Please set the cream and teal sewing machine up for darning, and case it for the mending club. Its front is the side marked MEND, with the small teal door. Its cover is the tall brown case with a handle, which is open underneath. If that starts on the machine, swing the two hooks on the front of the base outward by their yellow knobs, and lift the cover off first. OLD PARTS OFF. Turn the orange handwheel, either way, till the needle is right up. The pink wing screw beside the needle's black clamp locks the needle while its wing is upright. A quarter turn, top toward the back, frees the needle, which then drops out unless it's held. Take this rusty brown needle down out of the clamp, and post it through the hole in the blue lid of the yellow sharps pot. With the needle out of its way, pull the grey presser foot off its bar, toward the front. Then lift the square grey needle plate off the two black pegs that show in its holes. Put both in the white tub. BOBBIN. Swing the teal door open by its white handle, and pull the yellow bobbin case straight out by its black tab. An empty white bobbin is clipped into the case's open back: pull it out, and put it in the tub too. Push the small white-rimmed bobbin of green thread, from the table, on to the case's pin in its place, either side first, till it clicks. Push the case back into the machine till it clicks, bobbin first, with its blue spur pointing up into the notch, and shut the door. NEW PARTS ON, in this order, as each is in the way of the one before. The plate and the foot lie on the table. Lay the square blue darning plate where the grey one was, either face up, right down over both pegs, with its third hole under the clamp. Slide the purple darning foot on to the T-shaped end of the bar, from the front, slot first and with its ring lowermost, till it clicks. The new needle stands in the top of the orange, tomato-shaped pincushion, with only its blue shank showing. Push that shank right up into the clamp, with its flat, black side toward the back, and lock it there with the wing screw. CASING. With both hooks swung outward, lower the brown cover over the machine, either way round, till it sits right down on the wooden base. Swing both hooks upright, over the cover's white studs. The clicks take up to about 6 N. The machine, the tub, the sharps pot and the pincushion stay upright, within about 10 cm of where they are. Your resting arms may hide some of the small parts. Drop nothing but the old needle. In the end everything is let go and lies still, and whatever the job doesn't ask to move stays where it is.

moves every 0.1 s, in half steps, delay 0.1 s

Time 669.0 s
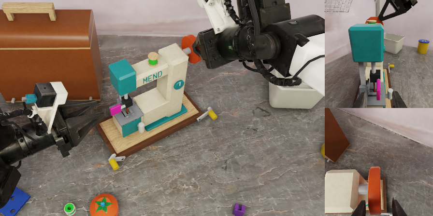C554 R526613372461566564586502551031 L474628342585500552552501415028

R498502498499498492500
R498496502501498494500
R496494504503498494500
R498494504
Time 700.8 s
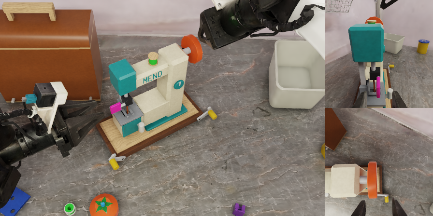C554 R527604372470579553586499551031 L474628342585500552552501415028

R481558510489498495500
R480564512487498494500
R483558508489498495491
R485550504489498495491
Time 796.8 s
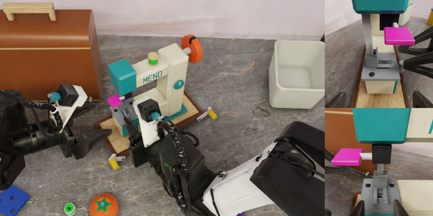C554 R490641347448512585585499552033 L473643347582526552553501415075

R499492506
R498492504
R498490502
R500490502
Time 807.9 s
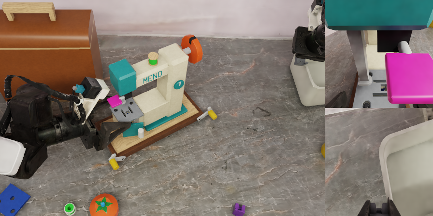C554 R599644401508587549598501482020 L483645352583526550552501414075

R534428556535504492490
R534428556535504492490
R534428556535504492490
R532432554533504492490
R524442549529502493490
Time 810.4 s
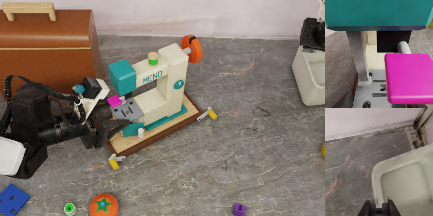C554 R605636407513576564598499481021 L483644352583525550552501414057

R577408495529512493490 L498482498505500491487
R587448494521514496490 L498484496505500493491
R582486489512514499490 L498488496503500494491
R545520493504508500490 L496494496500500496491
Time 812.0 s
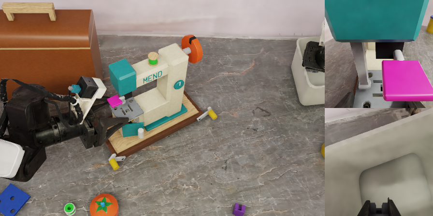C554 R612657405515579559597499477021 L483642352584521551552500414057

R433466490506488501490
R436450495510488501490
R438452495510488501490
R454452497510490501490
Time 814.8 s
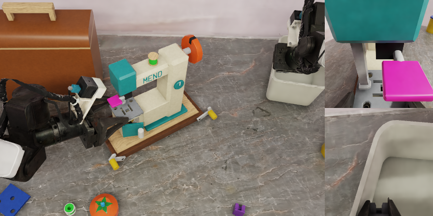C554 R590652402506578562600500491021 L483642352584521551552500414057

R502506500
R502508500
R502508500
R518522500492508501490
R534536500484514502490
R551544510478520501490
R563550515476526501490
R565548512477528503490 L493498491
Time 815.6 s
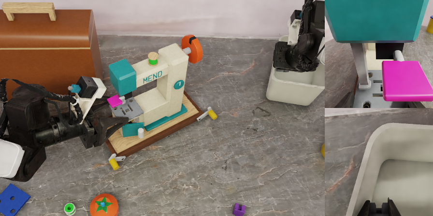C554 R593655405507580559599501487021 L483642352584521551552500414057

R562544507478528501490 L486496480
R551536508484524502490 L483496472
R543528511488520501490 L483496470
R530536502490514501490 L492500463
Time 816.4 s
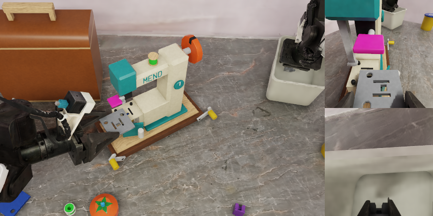C554 R601661410512584554597502476021 L478641340584522550551498414057

R515528490492508499490 L458488427498526498490
R515528490492506497490 L469502442496524500490
R515528490492506497514 L477518437496532498490
R515524490492506497512 L480522433500540498490
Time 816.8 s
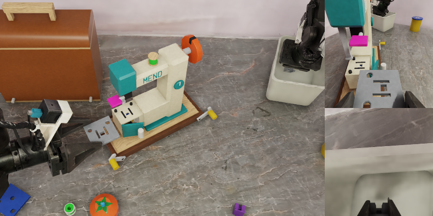C554 R601662410512584553597501475023 L471637332588519543544499410057

R511488489502504496509 L486524428500542496490
R505448489513504495500 L501518424502546496490
R498416484519502494500 L539514422502548500490
R495368487527500493500 L563510427499548506490
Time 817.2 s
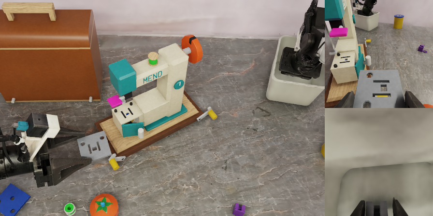C554 R603668405514587547596499473032 L469639324594518528528501404057

R497356510531500494500 L554506450499536506490
R496370518531498494500 L540502470498526504490
R495386511527498493500 L543500475499524506490
R493398495521498494500 L566496467501532508490
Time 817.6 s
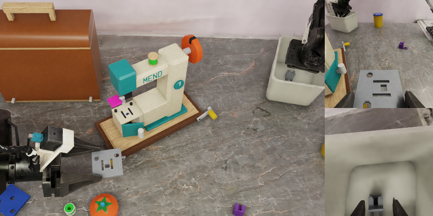C554 R603655405517581556596499472032 L476640317597520514513504401057

R491394489521498494500 L574494466503534510490
R493368495525498493500 L568490470505530509490
R492350501529498493500 L562490471505528509490
R492348503529496493500 L560486471505528509490
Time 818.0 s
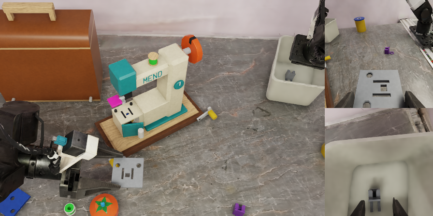C554 R603645403518578560596499471032 L488636311597522496494510401057

R475352505525488493540 L554462472509530505490
R459352507521478492540 L545442473514528504490
R447390508513466489531 L534432482514522504490
R437428505505454489511 L526424485513518506490
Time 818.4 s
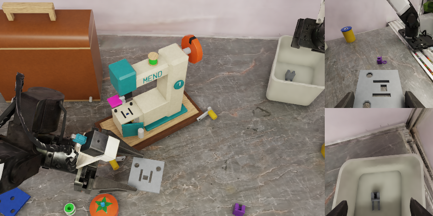C554 R603633405519573566597498475076 L496626309596523485480520404057

R439454471500450484506 L527432495511516509490
R442462443500450480500 L528442503509514513490
R443446421504456480500 L531462508504514515490
R443418423512462481500 L533482512500514516490
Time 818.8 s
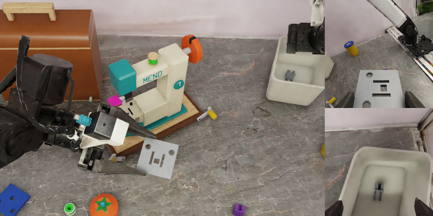C554 R597636396511578561599490494081 L501610310595525481473533409057

R441396437520466482500 L533500514496514518490
R450406460521472488500 L523512509494510515490
R453418456520474488500 L527510511496512514490
R454430448515476490500 L534508516499514512490
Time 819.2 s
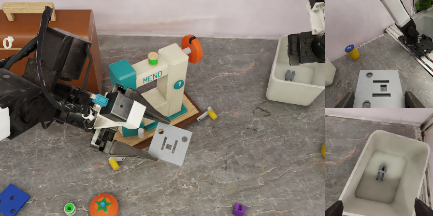C554 R592627385510575566598483505081 L505607313592530476466534412057

R450432432514476487500 L545502525501516510490
R455432450515480490500 L534508516499514510490
R456430447515482490500 L535516514499514510490
R459438439515482490500 L538520517501516508490
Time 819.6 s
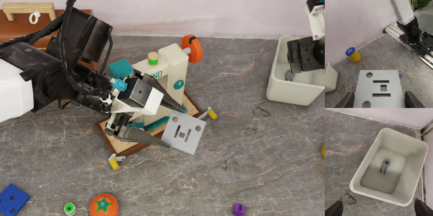C554 R587621376507572569597479512081 L511605318590532472460537416057

R455446422514480487500 L549520526503518508490
R463448441513484489500 L538524519499516508490
R465444441513484489500 L535528514499514508490
R463452435513484489500 L533530510499516508490
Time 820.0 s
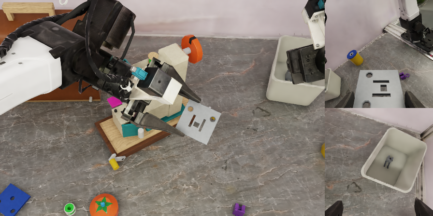C554 R583615367506569572595474517081 L517605323588534467455542421057

R460462415512482487500 L543530515501518506490
R466464432509484489500 L533532510497514506490
R467462434511484489500 L528536505497512506490
R468470430511484489500 L528534505500512504490
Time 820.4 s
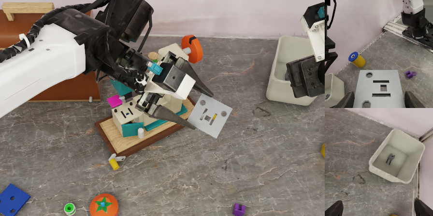C554 R579611358505566575593470521081 L521607326586535464451545425057

R462480411509482489500 L537528512504514500490
R470476432509484491500 L531528508500512502490
R472476432511484491500 L518530498495508505490
R470486430511482491500 L507528491491506507490
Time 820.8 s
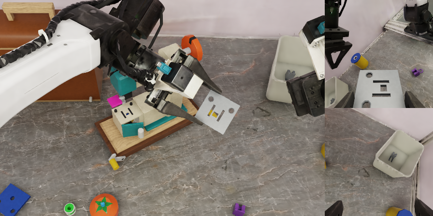C554 R575609346502562578590465525081 L525608329586536463449550430057

R462498411509478491500 L505522489491504505490
R470490432509480493500 L507520491491504505490
R467490434511478493500 L507520491489504505490
R464500431511476493500 L507520493491504505490
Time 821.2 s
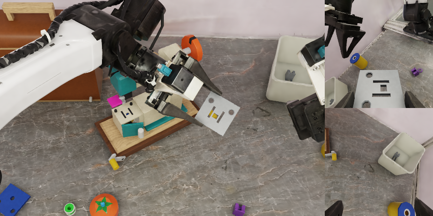C554 R571608335497559581587461531081 L526609328585536462448549430057

R454510414511470493500 L505516495491502505490
R465502434511476495500 L502508496
R461498439510472499500
R448504442510466501500 L500494500
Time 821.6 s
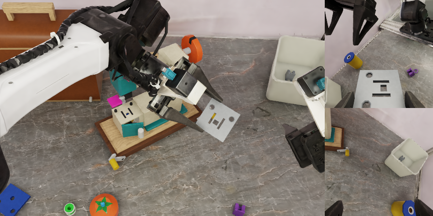C554 R567608325491553584583457536081 L526611328584537460446546429057

R444512443508464501500 L500494500
R432506446507456505500 L500494500
R423492453507450509500
R411486465507444513500
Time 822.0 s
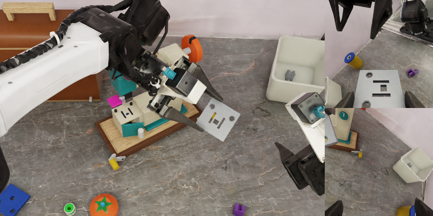C554 R558609317473550582575458550081 L526611328584537460446546429057

R403480472506440515500
R405476483513442514500
R408470493519442512500
R432468496519456510500
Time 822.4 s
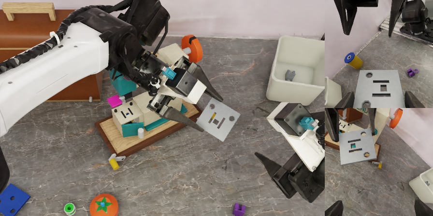C554 R548608315455549575565461565081 L526611328584537460446546429057

R450474500528464505500
R462478502534470502500
R465486510530476502500
R466484514526482501500
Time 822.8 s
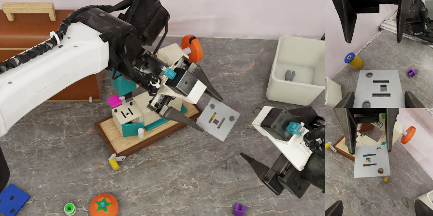C554 R543610316447545572557456570081 L526611328584537460446546429057

R468480518522486503500
R470482513518488504500
R477486507514492504500
R477488503512492503500
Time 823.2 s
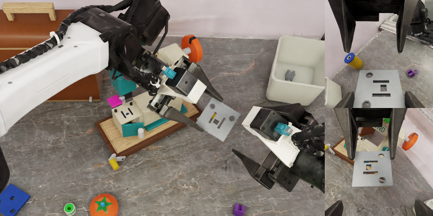C554 R541610319445542572555454570081 L526611328584536460446546429057

R478492501510492503500
R479498504506492503500
R481500504504494502500
R484494500506494503500
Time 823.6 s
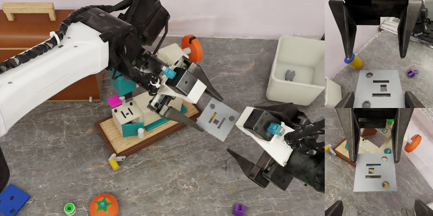C554 R539612320444544570553454571081 L526611328584536460446546429057

R486488496508494503500
R488484497509496505500
R490484497509496505500
R490484497509494505500
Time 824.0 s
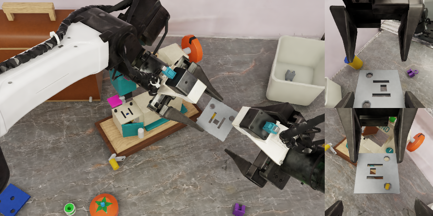C554 R538613321444544570553454571081 L526611328584536460446546429057

R491484495509494505500
R491486495507494505500
R491488495506496503500
R493490495504496502500
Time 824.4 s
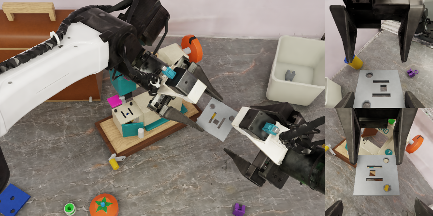C554 R538612321443541571553453570081 L526611328584536460446546429057

R494494497
hold
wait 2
R493500509502498504500
R486498520505498507500
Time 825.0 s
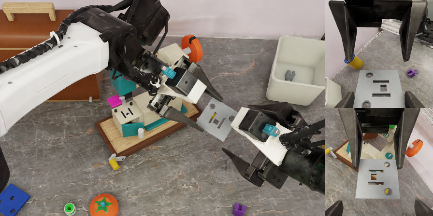C554 R537611320441540570552452571081 L526611328584536460446546429057

R486498518505498507500
R488506521
R488508521
R488510521500502502500
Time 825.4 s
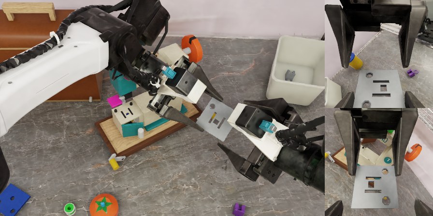C554 R535611323440537571553452570081 L526611328584536460446546429057

R486512516
R488516513496502500500
R493518511
R497514512496504498500
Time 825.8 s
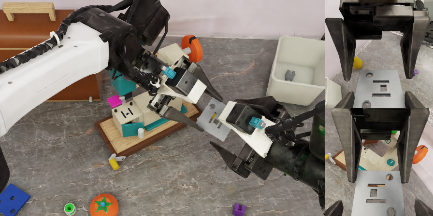C554 R532613325438538569552453572081 L526611328584536460446546429057

R499514512
R501512510
R503508508
R503506506
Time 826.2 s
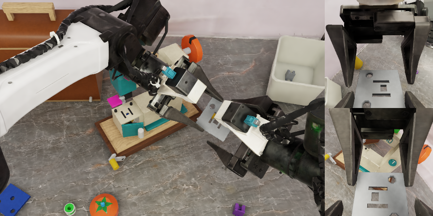C554 R531614326438539568551454572081 L526611328584536460446546429057

R505508505
R505508505498506498491
R505508505498506498491
R504508504498504498482
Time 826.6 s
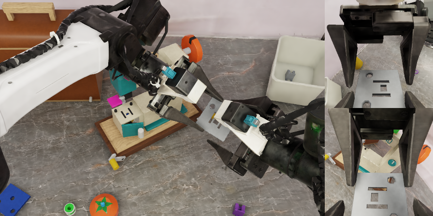C554 R531614326439539569552454572073 L526611328584536460446546429057

R504506504498502498482
R502506502498502500482
R502502500500500500486
R502502500500500500487
